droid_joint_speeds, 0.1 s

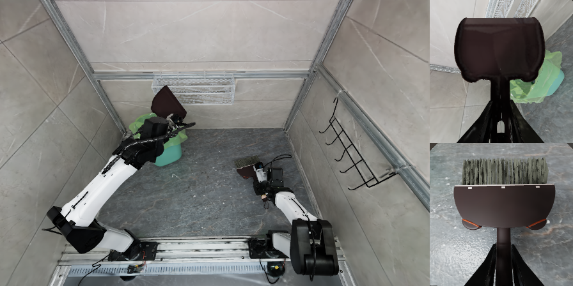R joints -2 69 28 -11 -12 -16, 297 -284 64, 60 18 -78, 29 -96 0, 22. L joints -34 85 97 -44 -49 41, 387 194 401, 89 30 -35, -17 -49 -86, 29. Camera -121 -51 902, 64 -1 -77, -1 -100 0

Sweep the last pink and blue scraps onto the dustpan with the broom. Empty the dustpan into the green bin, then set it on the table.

[0.00, 0.00, 0.00, 0.00, 0.00, 0.00, 1.00, -0.42, 0.16, 0.06, -0.46, -0.22, -0.75, 1.00]
